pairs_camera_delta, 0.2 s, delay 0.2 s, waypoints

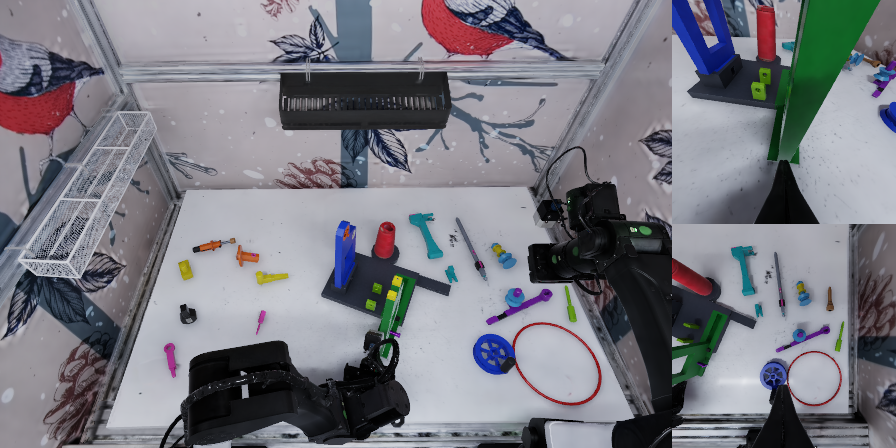R 391 89 750, -1 27 96, 100 0 1, 0. L 88 290 847, 28 -35 89, 96 15 -24, 0. Camera 876, 0 -65 -76

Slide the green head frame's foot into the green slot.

R: position x=+0 y=+0 z=-1 rotation rx=-0.1 ry=+0.4 rz=-0.1 | L: position x=+4 y=-4 z=+4 rotation rx=+0.8 ry=-0.1 rz=-0.4
